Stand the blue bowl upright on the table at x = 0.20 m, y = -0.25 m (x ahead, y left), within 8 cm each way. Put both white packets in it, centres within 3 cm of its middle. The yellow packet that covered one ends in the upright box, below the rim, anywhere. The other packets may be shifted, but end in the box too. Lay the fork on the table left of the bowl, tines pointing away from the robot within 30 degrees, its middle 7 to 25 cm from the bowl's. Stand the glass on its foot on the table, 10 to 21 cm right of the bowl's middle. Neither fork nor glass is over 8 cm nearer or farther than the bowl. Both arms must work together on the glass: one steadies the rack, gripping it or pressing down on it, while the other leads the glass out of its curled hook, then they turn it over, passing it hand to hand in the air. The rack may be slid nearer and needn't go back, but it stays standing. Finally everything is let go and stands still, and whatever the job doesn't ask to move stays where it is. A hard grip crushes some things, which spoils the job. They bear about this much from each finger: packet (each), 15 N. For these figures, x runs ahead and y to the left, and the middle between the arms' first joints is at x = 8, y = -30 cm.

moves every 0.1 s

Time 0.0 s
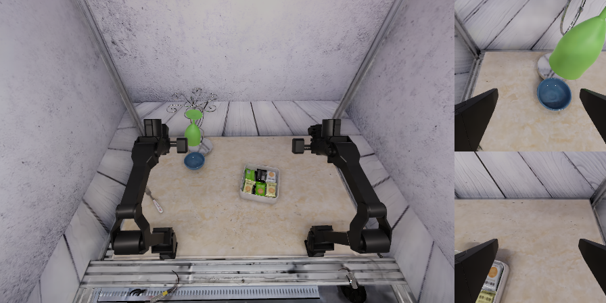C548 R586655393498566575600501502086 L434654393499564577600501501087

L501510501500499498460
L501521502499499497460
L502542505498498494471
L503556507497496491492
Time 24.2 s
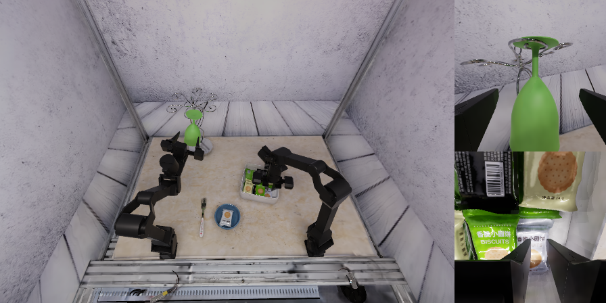C548 R550714368499600495599500483017 L454652405523477595597517480086

R488499497504498499500
R488499502
R487500503502500500500
R487500503
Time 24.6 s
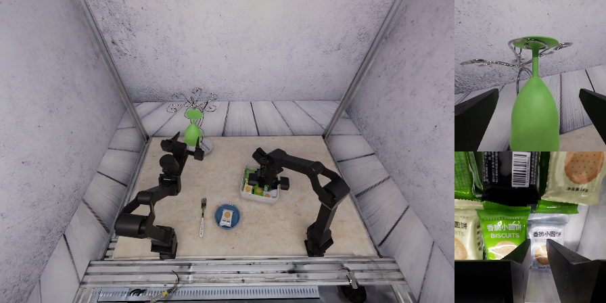C548 R545713368500600498599500484017 L454652405523477595597517480086

R488499504502501500500
R500498500
R509496496
R512493493500499500530
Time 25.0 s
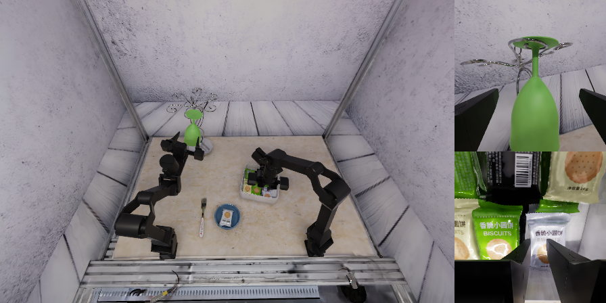C548 R545712368500600500599500483023 L454652405523477595597517480086

R508492492500498500530
R505492492500498500518
R503492493
R501496496
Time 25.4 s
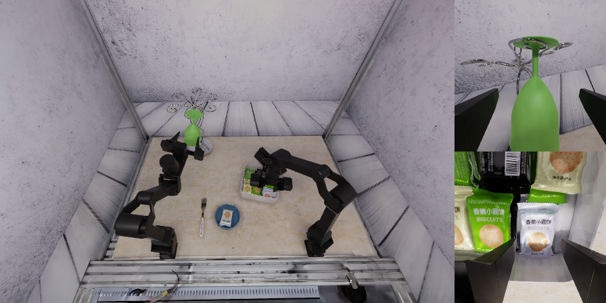C548 R547709365500600500599500485048 L454652405523477595597517481086

R500499498
hold
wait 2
R501505502
R502510505500501500500
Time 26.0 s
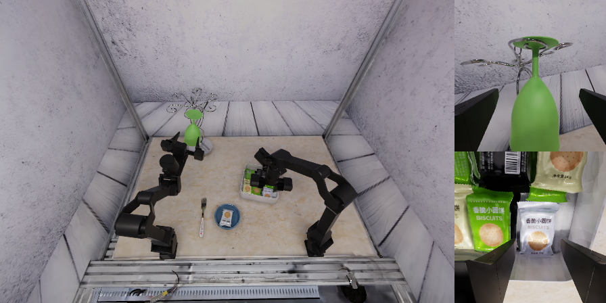C548 R547709365500600500599500485047 L454652405523477595597517481086

R502514505
R501514504
R500512502
R501512500
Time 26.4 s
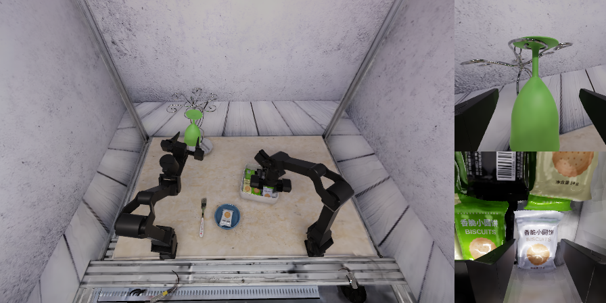C548 R548715367500600500599500484047 L454652405523477595597517481086

R501511500
R501510500
R500505500500501500488
R499502500500501500488
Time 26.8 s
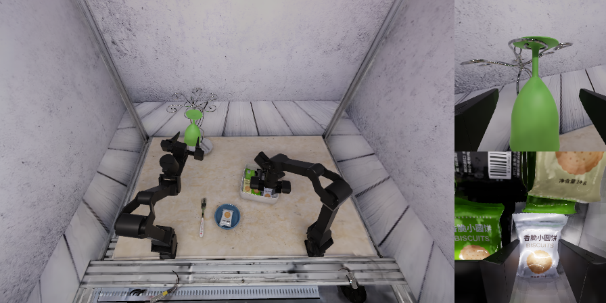C548 R548718367500600500599500484037 L454652405523477595597517481086

hold
hold
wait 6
R501493500500500500495
R500487500500499500495
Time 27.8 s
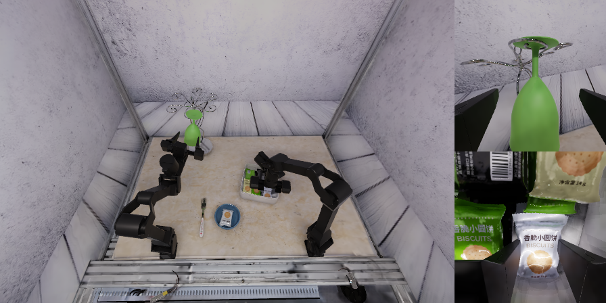C548 R548717367500600500599500484037 L454652405523477595597517481086

R499477500500500500495
R499471500500500500509
R497462499
R494456498
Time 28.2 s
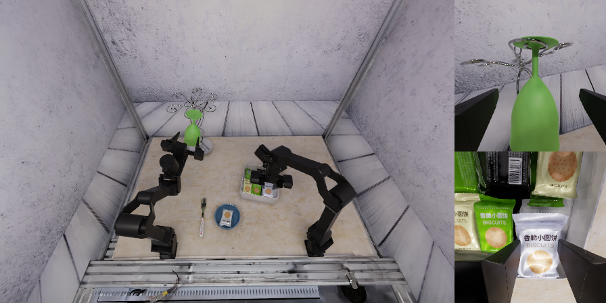C548 R547704367500600500599500484037 L454652405523477595597517481086

R478468487500499500500
R464483478500498500500
R449495469500497501500
R443500465
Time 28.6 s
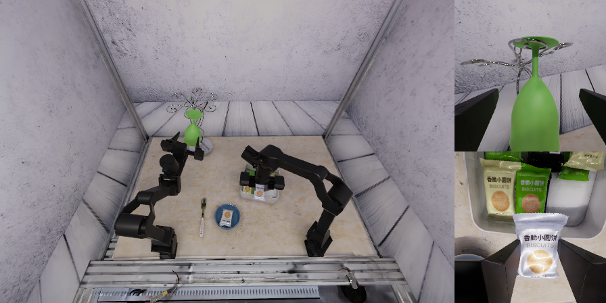C548 R535697359500600500599500487037 L454652405523477595597517481086

R440502462
R440502462
R441501464
R442501465500502500500
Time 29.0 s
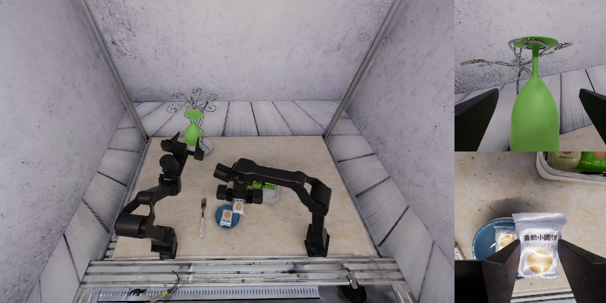C548 R510699344500600500599500488037 L454652405523477595597517481086

R457509474500503500500
R470518481500503500500
R486525492
R495528497
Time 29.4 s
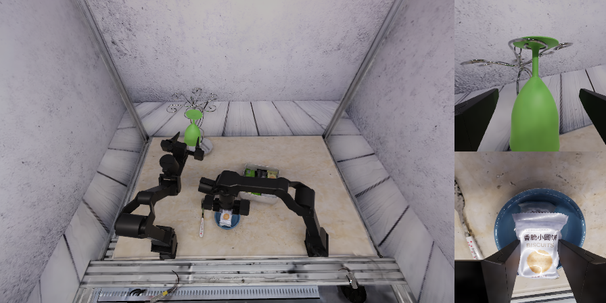C548 R497706335500600500599500484037 L454652405523477595597517481086

R500521500
R500513500
R500506500500500501514
R500502500500500500512
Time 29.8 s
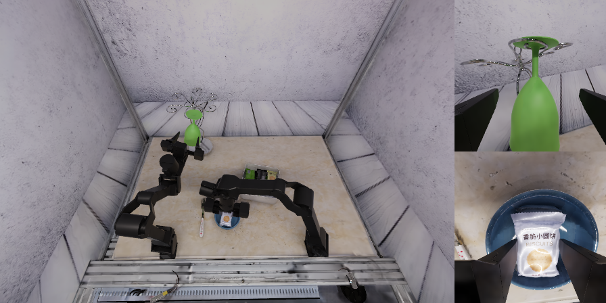C548 R497711336500600500599500483048 L454652405523477595597517481086

R500500500500500500505
hold
hold
hold
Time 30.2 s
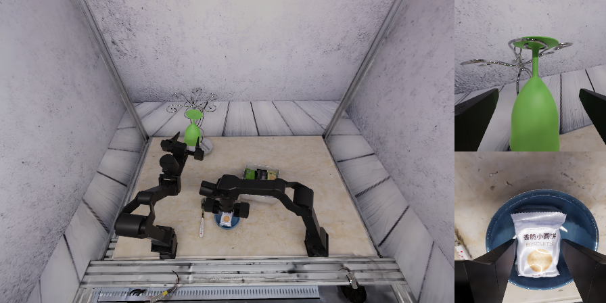C548 R497711336500600500599500483048 L454652405523477595597517481086

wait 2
R500489500
R500477500
R500464503500501502500
R501457506501502504500
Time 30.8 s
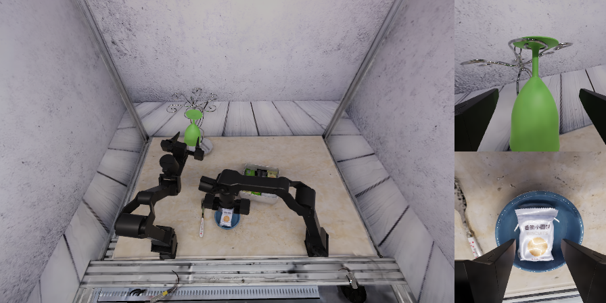C548 R497701336499600501598501483048 L454652405523477595597517481086

R500455524504508513491
R500458539506512520491
R502460552509516526500
R502459556511516529500
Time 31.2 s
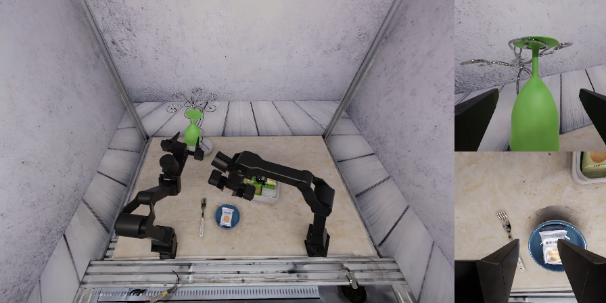C548 R497684353471595513590531468040 L454652405523477595597517481086

R501460558512516529500
R501458558513515529500
R502458557515513528500
R502457558516512527500
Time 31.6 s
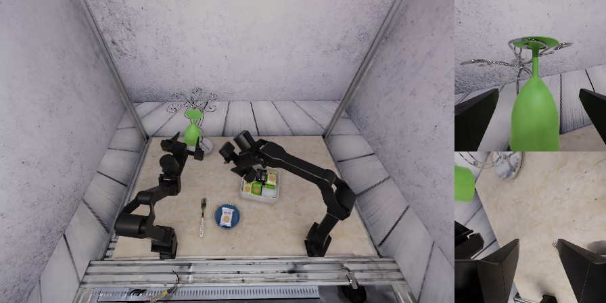C548 R498668376442572538562569463040 L454652405523477595597517481086

R503458559517511526500
R503457558518510526500
R504457558519509525500
R504456557520508525500
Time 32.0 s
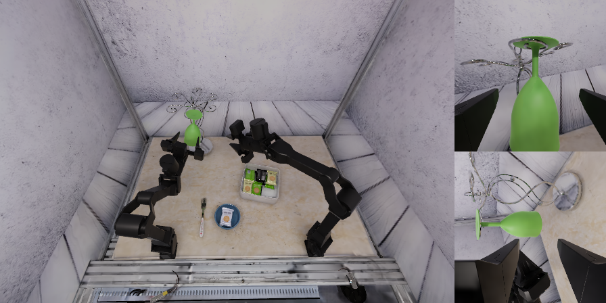C548 R498652397430541559532591474040 L454652405523477595597517481086

R503459556520506523500
R501460554519505521500
R491472547514503515500
R482482541509502509500
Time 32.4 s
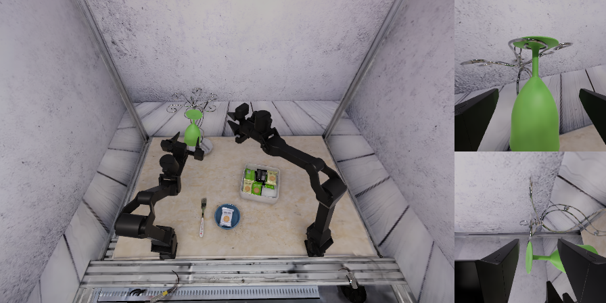C548 R496637421428503570502600498040 L454652405523477595597517481086

R480492527504501504500
R485498518
R492499508
R498500503
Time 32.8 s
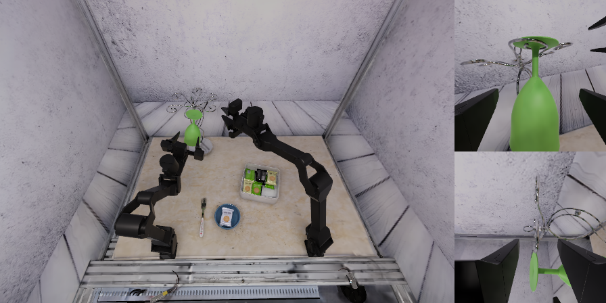C548 R491636427429500570500600501040 L454652405523477595597517481086

hold
hold
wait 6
R492499508 L501497507501500500460
R484498515 L504495514501500500460
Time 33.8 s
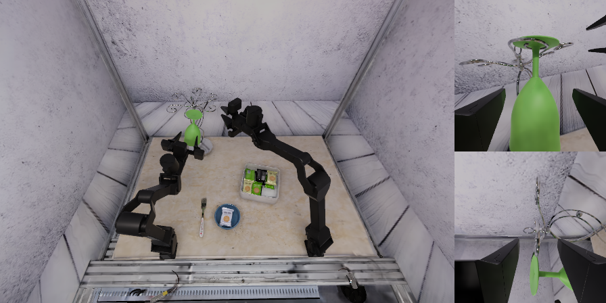C548 R490636428429499570500600501040 L454652406523477595597517481072

R481498518 L505492519501500500462
R482499517 L506492521500500501484
R485499514 L505491522500500500505
R488499511 L505492521
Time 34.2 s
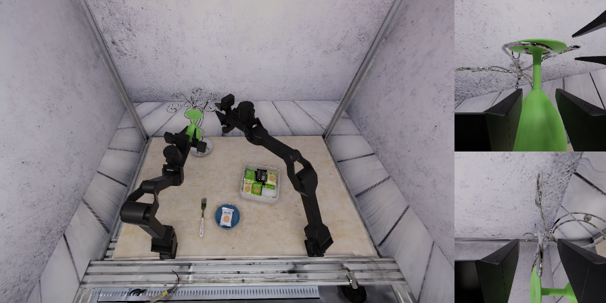C548 R483636436429500570500600501040 L457649415523477594596518480035

R494499506500500500460 L505494519
R498499501500500500460 L505494517
R500500500500500500475 L503495515
L503496513
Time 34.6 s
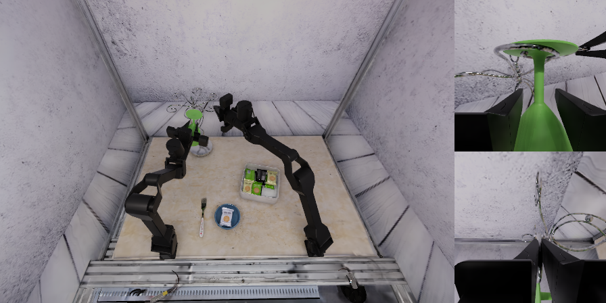C548 R481636437429500570500600500002 L458647422523477594596517480034

L502498507501500500466
L501500503501500500466
L500500501500500500481
L500500500499500500491
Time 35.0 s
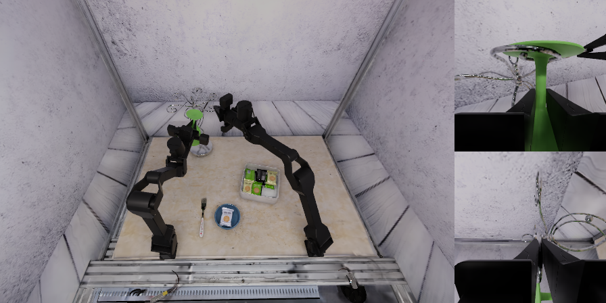C548 R481636437429500570500600500002 L459646423523476594597517480009

L500501500499500500491
L500501500500500500491
hold
hold
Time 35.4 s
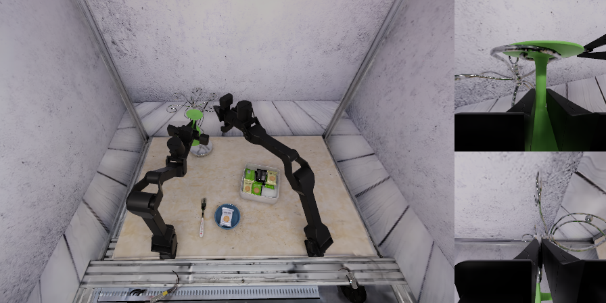C548 R481636437429500570500600500002 L459646423523476594597517480009

hold
hold
L500497498
L500495496499500499491
L500493495
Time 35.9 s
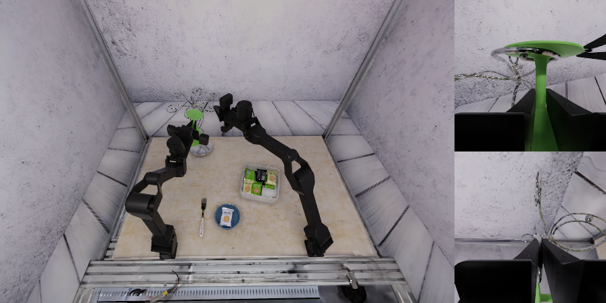C548 R481636437429500570500600500002 L459646422523477594597517480009

L499492494500500498491
L497494493
L496496493500499498491
L495497494
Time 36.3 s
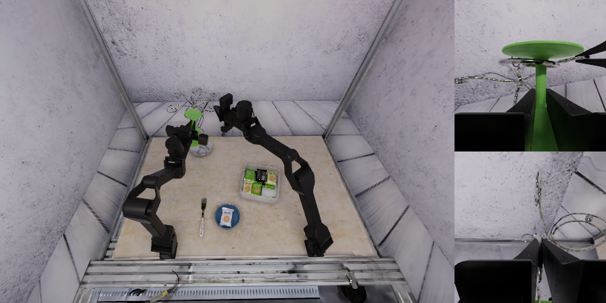C548 R481636437429500570500600500002 L458644420522477595597515481009

L494497495501499499491
L493497496501499499491
L493498497501498499491
L493497499
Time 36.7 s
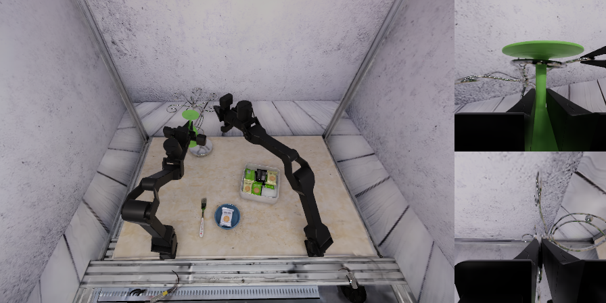C548 R481636437429500570500600500002 L455644419520477595598514483009

L492498501501498499491
L493497502
L493497504501498498491
L496496505
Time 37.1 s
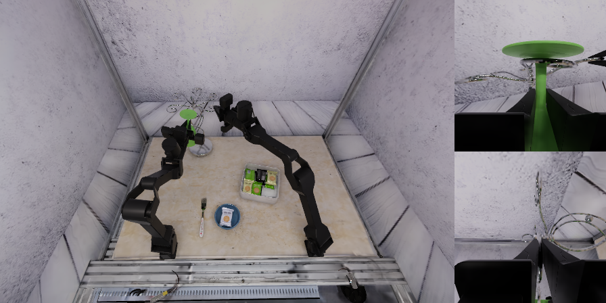C548 R481636437429500570500600500002 L453644420518476595598513485009

L497497506500499498491
L499498508
L499498510500499498491
L501497511500499497491
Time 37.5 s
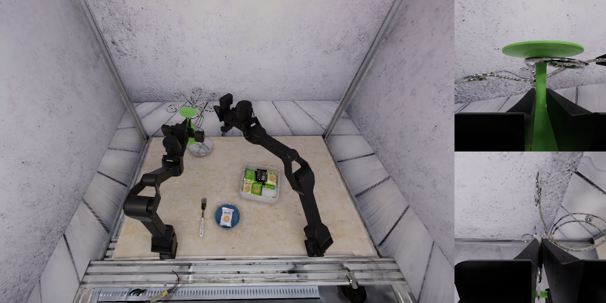C548 R481636437429500570500600500002 L452644423516476596598510486009

L501498511498499496491
L504498512498500496491
L506498512498501497491
L507498512499501497491
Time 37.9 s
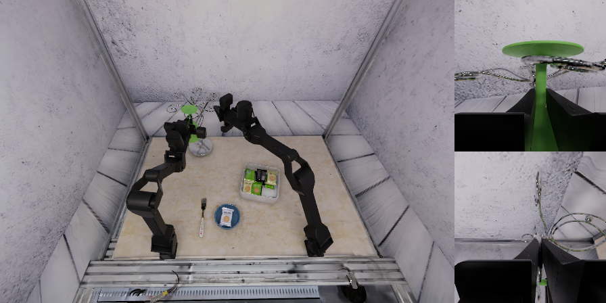C548 R481636437429500570500600500002 L454644428515479597599505486009

L509498511499502497491
L512498509499502498491
L515498507499503500491
L517498503500503500491
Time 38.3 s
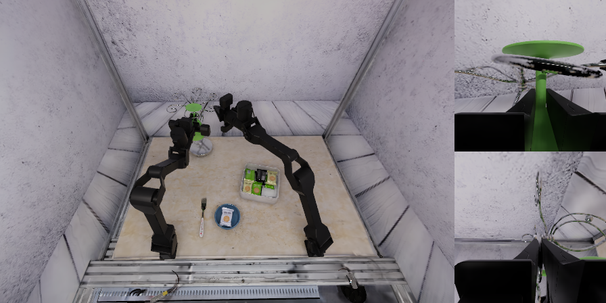C548 R481636437429500570500600500002 L459644432518480596598503482009

L518499499500504499491
L518498493502504499491
L518498489503505499491
L515498483503504499491
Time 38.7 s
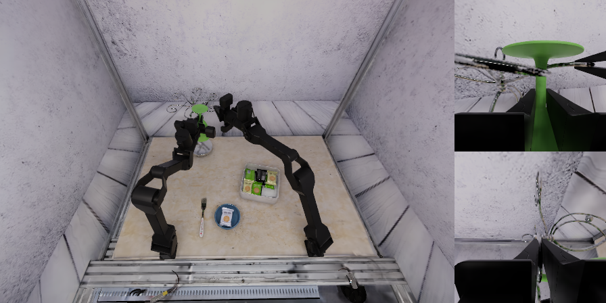C548 R481636437429500570500600500002 L466644430523479595597503477009

L512498478504504500491
L506497472506503501491
L501496469507503503491
L499491463505503506491
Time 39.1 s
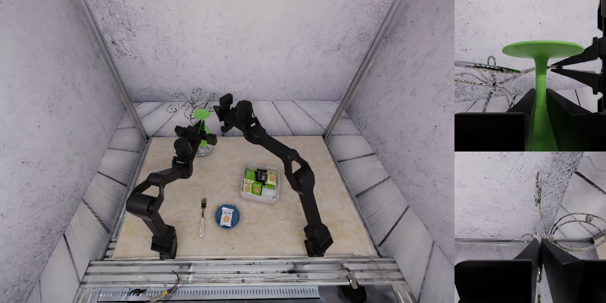C548 R481636437429500570500600500002 L469643420527473592596505473009

L498488460502503508492
L500494455500504506492
L501498452500505503492
L502501462500504501491
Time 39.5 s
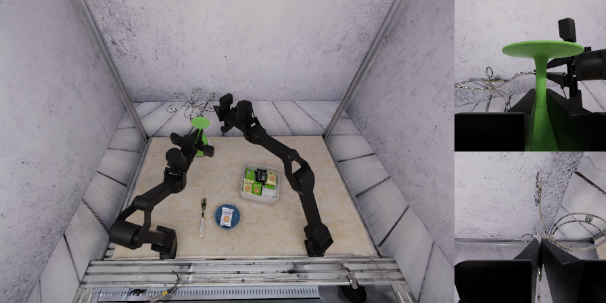C548 R481636437429500570500600500002 L469641400535475590593514467009

L502500474
L501499488
L500498495
hold
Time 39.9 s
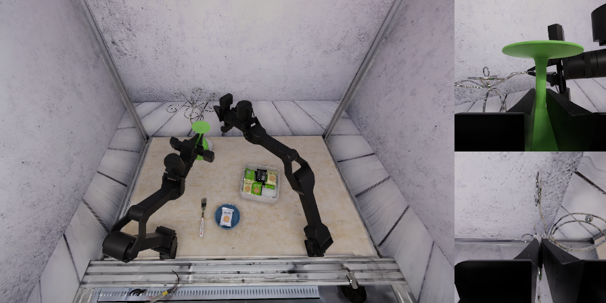C548 R481636437429500570500600500002 L470641396537475590593514465009

L499498500
L499497500
L500498499
hold
hold
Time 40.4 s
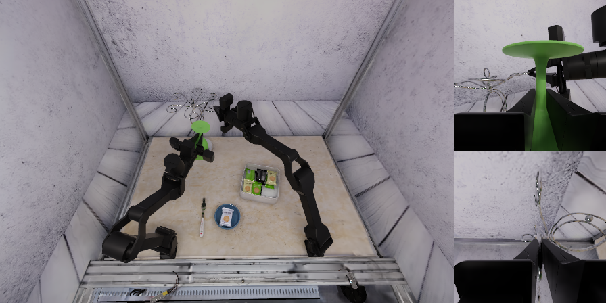C548 R481636437429500570500600500002 L470640395537475589593514466009

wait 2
R500500500500500500538 L503501501497503494492
R500499500500500500538 L506503501493506489492
R507501493500500500530 L511507501488509481491
R514502486500500500508 L514509502485511475492
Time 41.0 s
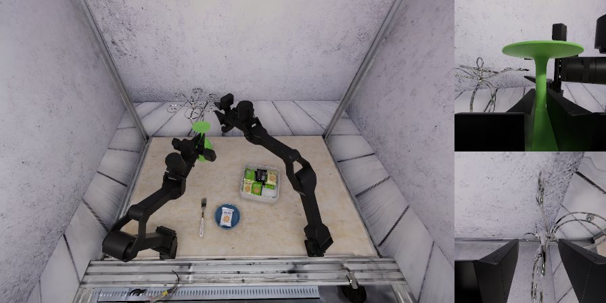C548 R483636435429500570500600501041 L473642396539477589591492458009

R522505475502500494500 L516510502483512472491
R527505468505501488500 L516510502482512472492
R529505462510501478500 L516510502482511472492
R528506460512501471500 L515510502482510472491
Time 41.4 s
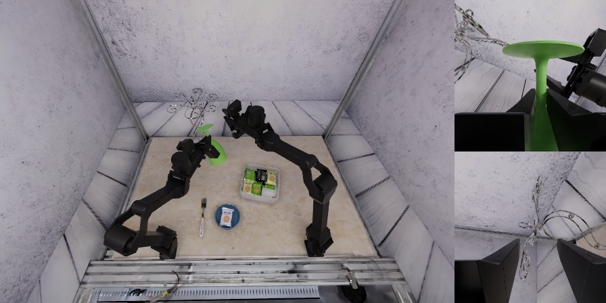C548 R494636422430507571520597510039 L479646396543482588572448454009

R528506458513500468500 L515510502481509472492
R528507458513499468500 L516510502481509473492
R528507459513497468500 L515510502481509473492
R528506459513495468500 L516510501481509473492
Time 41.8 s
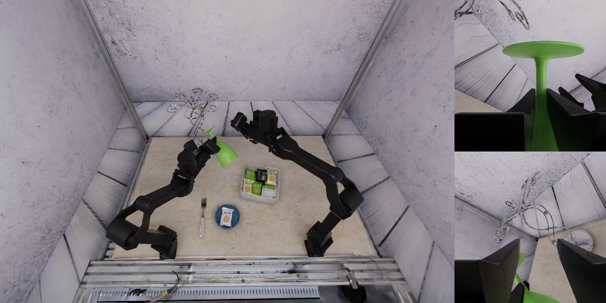C548 R504637407434521572554580526039 L484649397546487588545419463009

R527506458513493468500 L516509501481508473492
R528506459513493467500 L515510502480507473491
R529505459512492467500 L515510502479507473492
R528505458511490468500 L516510502479507474492
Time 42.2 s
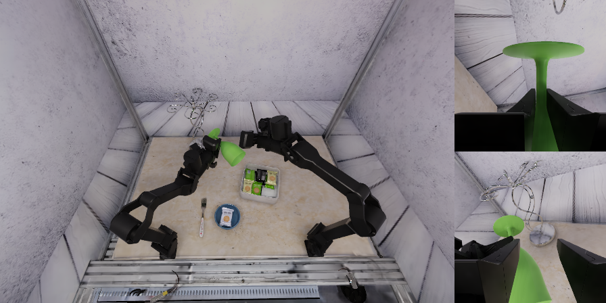C548 R517638388439539570579538548039 L491653398550493586503401490009

R526506461510489470500 L516510502479506474492
R524504465510489473500 L515509502479505474492
R517504475507492480500 L515510501480504475492
R511502485504495487500 L515509501480504475492
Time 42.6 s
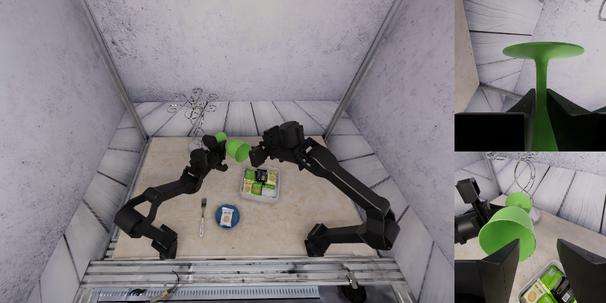C548 R525638376444549567579506561039 L497657398553498585472405515009

R504502494501498495500 L511507501485503482492
R501501498 L507504501490502489492
R500502500 L504503501496501496492
R500502500 L502502500
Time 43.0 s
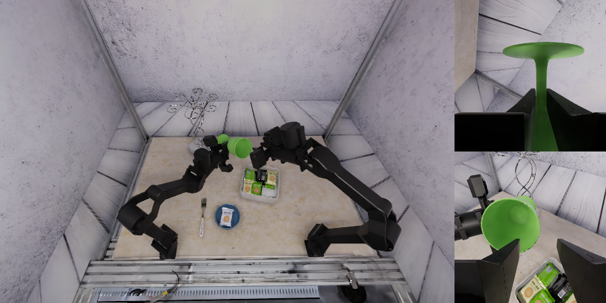C548 R526639374445550567578503562039 L500658398554500584456415529009

hold
hold
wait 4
R496503506500500499490
R492506512500500500490
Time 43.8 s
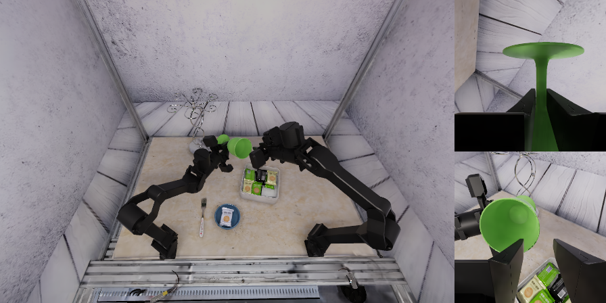C548 R525640376445551567578503562029 L500659398554500584456415529009

R489509517
R488509518
R489509516
R490508514
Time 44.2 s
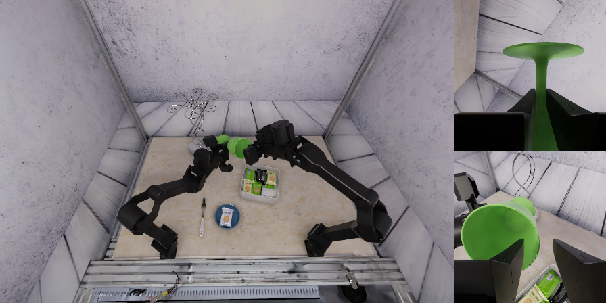C548 R521643382445551567579503562030 L500659398554500584456415529009

R492507511
R494506509
R496504505500500500470
R499501502500500500470
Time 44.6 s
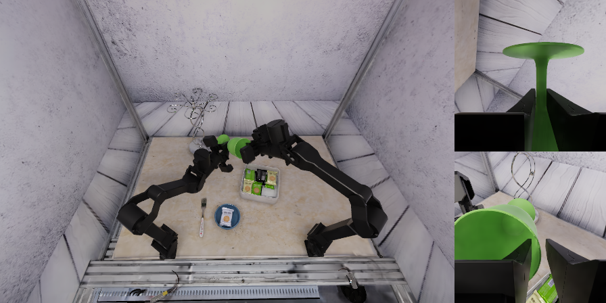C548 R519645385445550567579503562015 L500659398554500584456415529009

R500500501500500500485
hold
hold
hold
L500500500500500499531
